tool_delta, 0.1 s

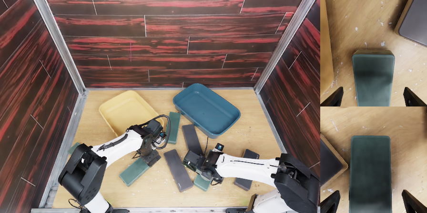R 228 848 327, 29 85 44, 84 0 -54, 90. L -62 832 374, 4 99 13, 68 7 -73, 85. Camera 896, 0 78 63, 100 0 0

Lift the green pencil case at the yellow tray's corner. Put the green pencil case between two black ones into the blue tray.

R491499512500499499499 L498502522500501499499
